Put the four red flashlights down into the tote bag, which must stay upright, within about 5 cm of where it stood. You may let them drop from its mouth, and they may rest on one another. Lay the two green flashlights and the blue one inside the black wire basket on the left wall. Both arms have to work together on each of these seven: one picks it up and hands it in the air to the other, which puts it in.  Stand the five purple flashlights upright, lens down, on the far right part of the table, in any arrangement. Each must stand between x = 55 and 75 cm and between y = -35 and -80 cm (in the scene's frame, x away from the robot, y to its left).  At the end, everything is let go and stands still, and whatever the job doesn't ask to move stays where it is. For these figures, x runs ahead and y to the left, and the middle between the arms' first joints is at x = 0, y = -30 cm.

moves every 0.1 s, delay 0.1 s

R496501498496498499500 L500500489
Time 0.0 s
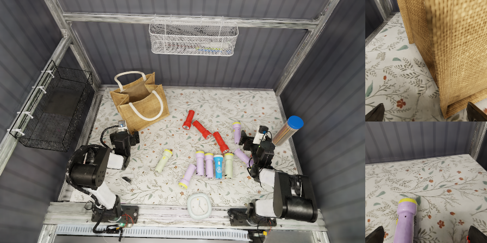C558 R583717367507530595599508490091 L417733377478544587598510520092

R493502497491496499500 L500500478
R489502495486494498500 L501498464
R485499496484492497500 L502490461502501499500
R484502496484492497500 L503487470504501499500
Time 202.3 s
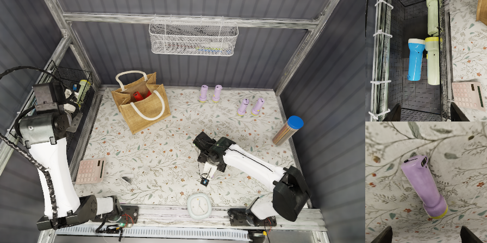C558 R529720328505598521408497540073 L390643343452569554581559497053

R501511478491499498500
R501511479491499498500
R503511480492500497500
R504511483492500497500
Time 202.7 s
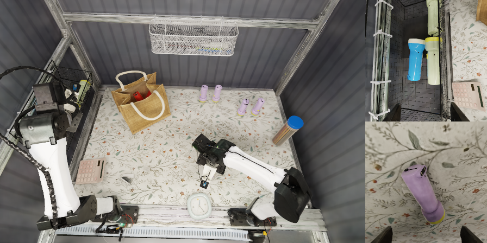C558 R528720326503598519408496538073 L390643343452569554581559497053

R505511485493501496500
R506511487493501496500
R507511487493501496500
R507510488493501496500
R507510488493501496500
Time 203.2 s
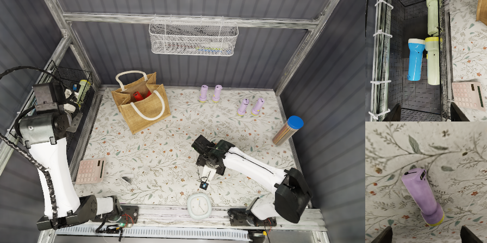C558 R527721324503598518407496537073 L390643343452569554581559497053

R506509490494501497500
R504508492495501497500
R502506495497501498500
R501504498
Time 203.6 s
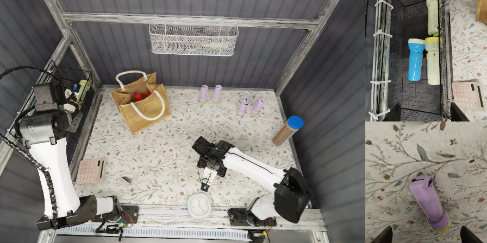C558 R529723322505599513408499539073 L390643343452569554581559497053

hold
hold
hold
R500510501500499499500
R501518502
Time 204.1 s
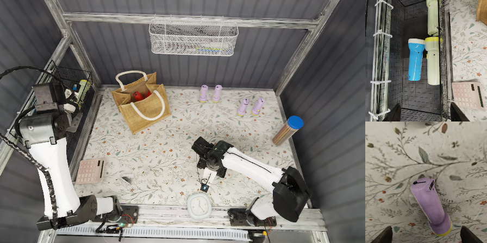C558 R529723321506599512408500539073 L390643343452569554581559497053

R500530504501498500500
R497536508502497502500
R494534511503496503500
R491529514504496504500
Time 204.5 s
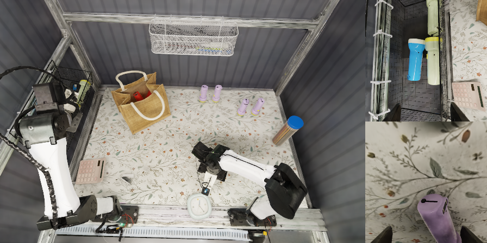C558 R531735319510599508407506537073 L390643343452569554581559497053

R491520515505497505500
R492514514505498505500
R493507513505499505472
R493503511504499504472
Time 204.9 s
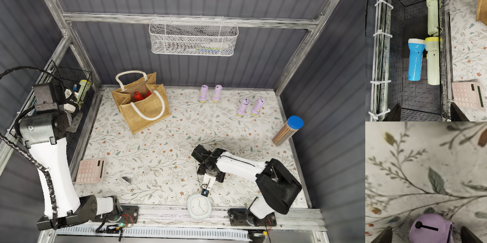C558 R531741320508599510407504536067 L390643343452569554581559497053

R495500510503499503484
R497499508502499502500
R497499508
R497499508502500502500
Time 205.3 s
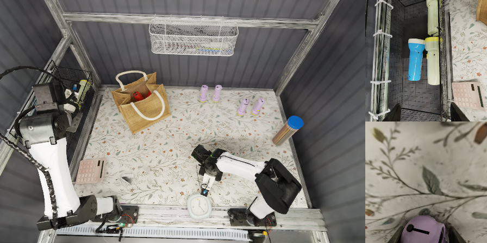C558 R530741321507599511407503535046 L390643343452569554581559497053

R497499507502500502460
R497499506502500501460
R498499503502500501461
R498499503501500501461
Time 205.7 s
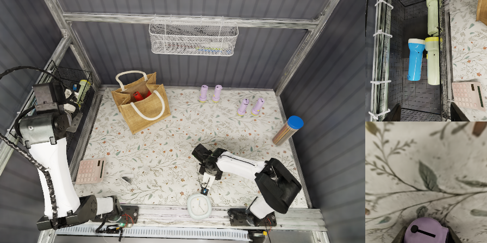C558 R530741322506599511407501535040 L390643343452569554581559497053

R498499503501500501461
R498490502
R498482502
R498467503501501502490
R499454502501502502490
R502453505501506506490
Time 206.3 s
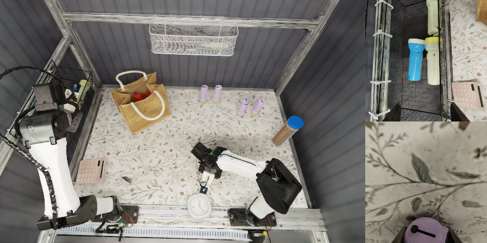C558 R528737324504599513406499535040 L390643343452569554581559497053

R504459507499509508490
R507473511497513512490
R504481515497515515490
R500483518498517518490
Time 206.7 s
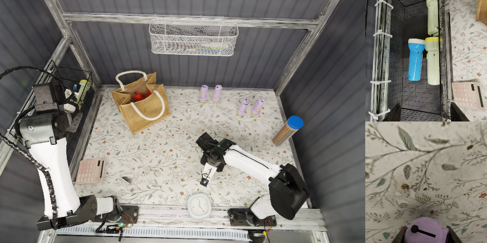C558 R529727329497599515411491544040 L390643343452569554581559497053

R495482522500517521490
R491481526502517523490
R489480528503517524490
R487480529503517525490
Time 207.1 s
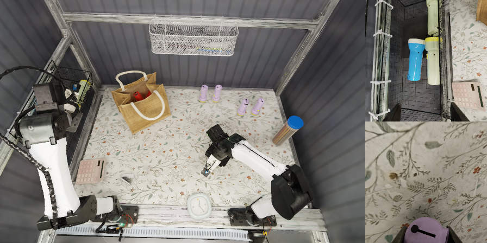C558 R532726336484598515423478560040 L390643343452569554581559497053

R487479529503518525490
R487479529503518526490
R488480529502518526490
R488481529502518526490
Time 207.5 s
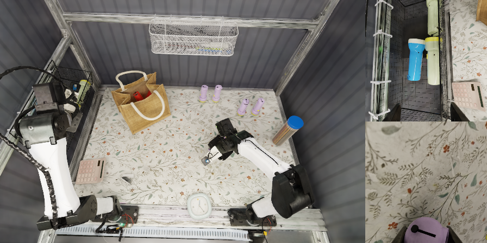C558 R532723345469592523441463572040 L390643343452569554581559497053

R488482528502518525490
R488484528501517525490
R488485529501517525490
R489485530501518526490
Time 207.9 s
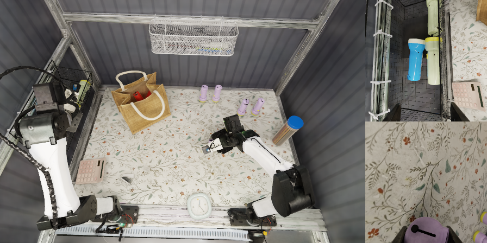C558 R532719354456584533464450579040 L390643343452569554581559497053

R489486530501518526490
R489484531502518526490
R489482533502518526490
R490480534503518526490
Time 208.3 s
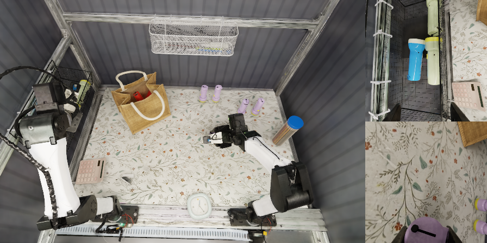C558 R532718364447572544494445583040 L390643343452569554581559497053

R491479535503518526490
R492479535504518526490
R492478535504518527490
R492477535504518527490
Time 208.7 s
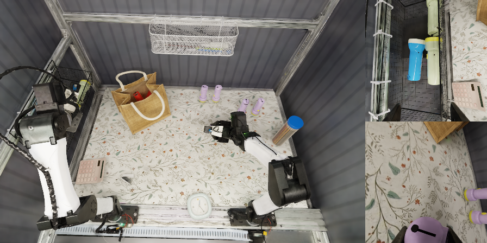C558 R531716373444562554518445581040 L390643343452569554581559497053

R493475535505518527490
R494473536505518526490
R496473536506519526490
R498473537506520525490
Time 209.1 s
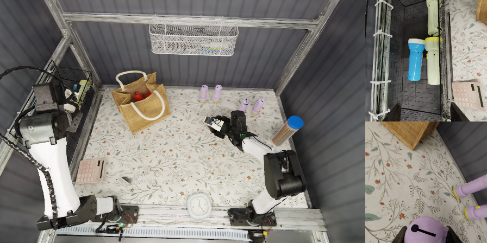C558 R530715382443550565543451576040 L390643343452569554581559497053

R498472537507520525490
R498470537507520525490
R498468538507521526490
R496465539508521526490
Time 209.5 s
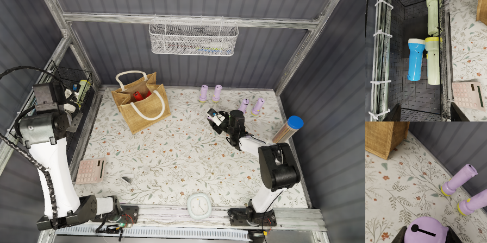C558 R533715392451539577568463563039 L390643343452569554581559497053

R494460540510520526490
R492462543511520526490
R491466545511521526490
R488474545510519525490
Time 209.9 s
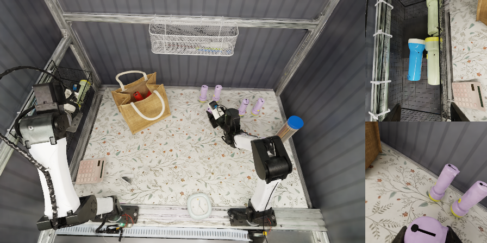C558 R532713403461529587585476546039 L390643343452569554581559497053

R487479540510517522490
R488479534510514520490
R490477527510512517490
R491475523510510515490
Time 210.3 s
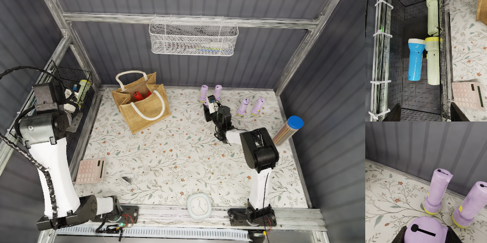C558 R529717413469524592593486535039 L390643343452569554581559497053

R491474519510508513490
R491476517509506511490
R491478514508505510490
R491479512508504510490
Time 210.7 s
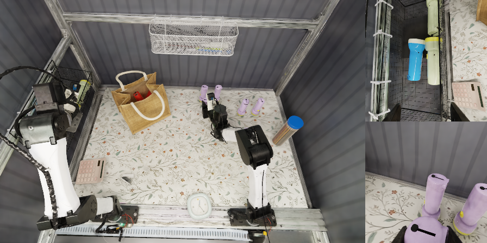C558 R528717418475520595596492527039 L390643343452569554581559497053

R491479511508504509490
R490480511508503509490
R490481510508503508490
R491481507508502507490
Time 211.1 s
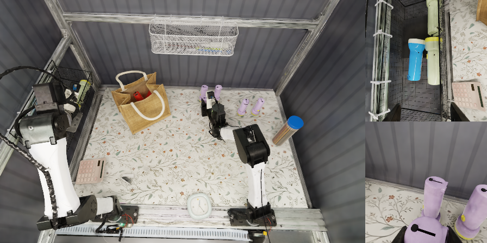C558 R528717421478518596597495523039 L390643343452569554581559497053

R492481504507501506490
R492481503507501506490
R492481503506500506490
R492481503506500506490
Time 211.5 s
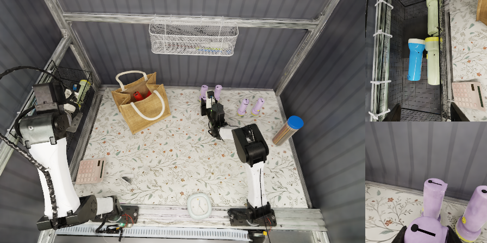C558 R527717422479517596597496522039 L390643343452569554581559497053

R492481502506500505490
R493482502506500504490
R495485502505500503490
R499490502504500502490
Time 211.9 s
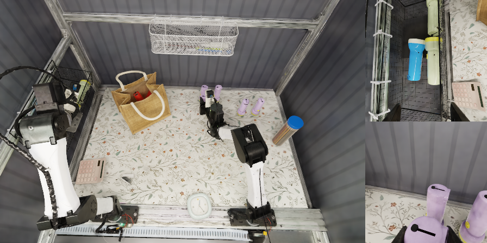C558 R525714423478512597597498522039 L390643343452569554581559497053

R501495501
hold
R502502500
R502503500
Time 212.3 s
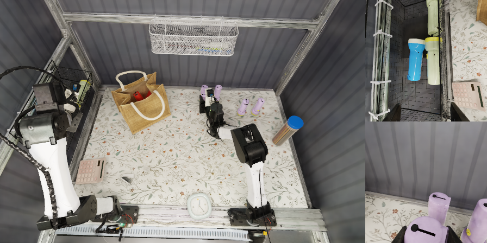C558 R525712423478509597598499522039 L390643343452569554581559497053

R501503500
R501503500
R501503499
R501503499
R500502499
R500502499
R500502499
R500505499498500503490
R500507499496500505490
R500511499495500509490
R501514499494500511490
R500516499494500510490
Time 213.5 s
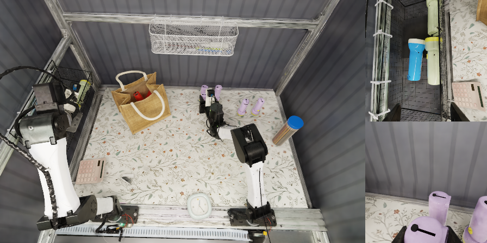C558 R525713423478510597598504522039 L390643343452569554581559497053

R500516499495500508490
R501512499496500506490
R501509499498499504490
R501506499499499503490
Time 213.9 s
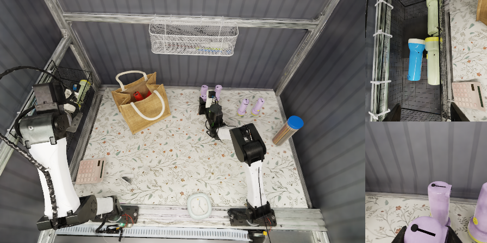C558 R525717423478512597597512520039 L390643343452569554581559497053

R501504499
R501503499499499501519
R501502499500499501519
R501502499500499501518
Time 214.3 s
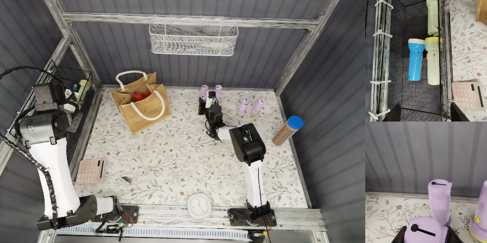C558 R525717423478512597597513521048 L390643343452569554581559497053

R502504499
R502506499
R501507499
R503503491
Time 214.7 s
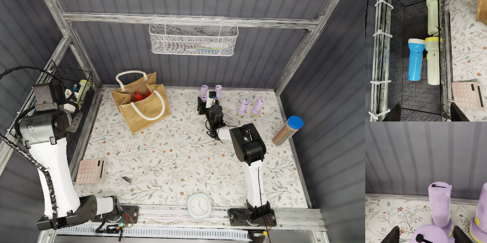C558 R525717423477511597597514522057 L390643343452569554581559497053

R505500483
R507492471
R507472465
R504455475507501503500
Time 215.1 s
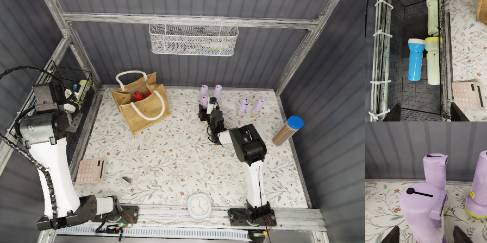C558 R528726414477522595597513520057 L390643343452569554581559497053

R501439473509501504500
R499438465508501503500
R498444456505500502500
R497445457505500501500
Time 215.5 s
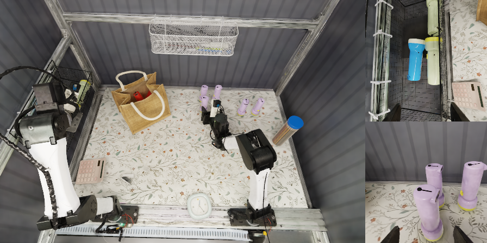C558 R529715405477517596597514521057 L390643343452569554581559497053

R498461474504501501500
R500480487
R500494496
R499498497
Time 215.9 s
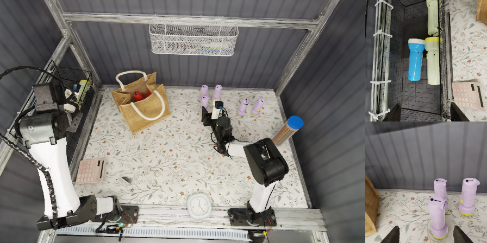C558 R528703397476511596596514523057 L390643343452569554581559497053

R499497497
R499496497
R499494498
R500492499
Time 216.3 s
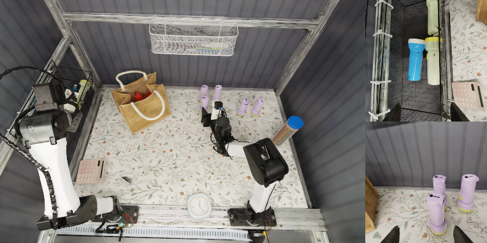C558 R528705397477513596597514521057 L390643343452569554581559497053

R500493499
R499496500
hold
hold
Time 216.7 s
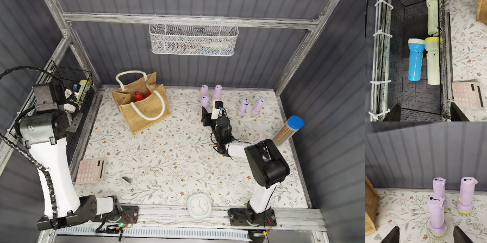C558 R528703396477512597597514521057 L390643343452569554581559497053

hold
hold
hold
hold
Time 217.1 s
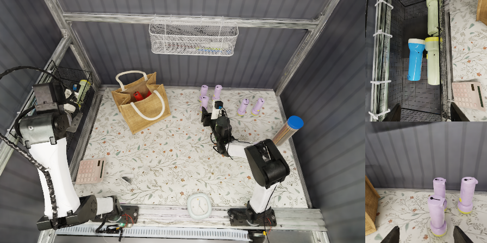C558 R528703396477512597597514521057 L390643343452569554581559497053

hold
hold
hold
hold
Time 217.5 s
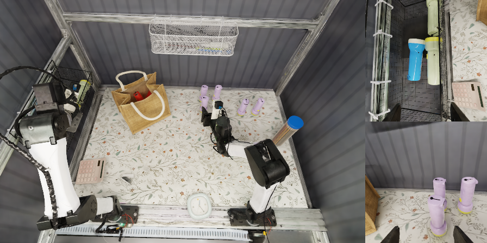C558 R528703396477512597597514521057 L390643343452569554581559497053

hold
hold
hold
hold
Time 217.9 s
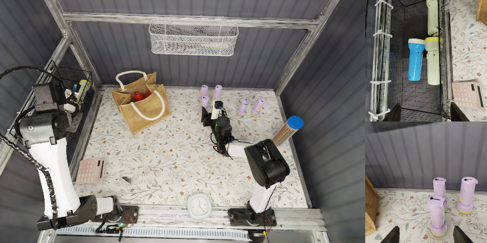C558 R528703396477512597597514521057 L390643343452569554581559497053

done
